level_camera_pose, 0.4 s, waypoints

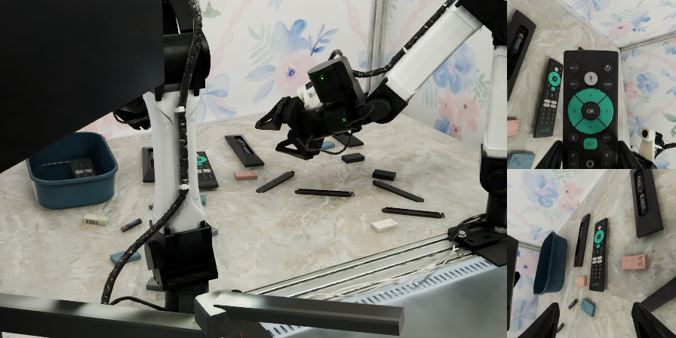R 42 520 1349, -74 43 52, 61 76 23, 64. L -160 456 1335, 43 44 79, 52 -83 18, 44. Camera 639, 1 40 92, 100 -1 0
R511630587426543552561576523064 L460614584543544579552417518044

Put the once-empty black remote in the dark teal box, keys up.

R506640605455560566589534529065 L435619585513575565584457533030
